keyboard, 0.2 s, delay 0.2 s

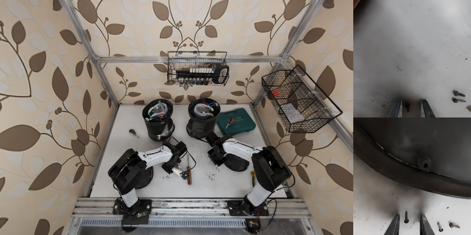R 222 896 342, 0 100 -1, 53 -1 -85, 22. L -44 895 300, -1 100 -1, -66 -1 -75, 22. Camera 909, -1 79 61, 100 2 0

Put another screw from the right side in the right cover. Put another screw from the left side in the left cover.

R> x10 L> r1 x10
